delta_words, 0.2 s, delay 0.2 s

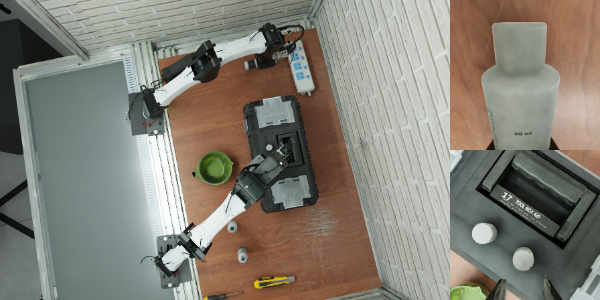R 145 1104 94, 34 88 33, 70 0 -72, 33. L 145 1293 542, -5 100 9, 25 10 -96, 34. Camera 1332, -1 99 13, 100 1 0

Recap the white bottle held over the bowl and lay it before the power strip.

R open 1 L right 9 down 11 away 3 tipaway 1 tipright 1 close 34
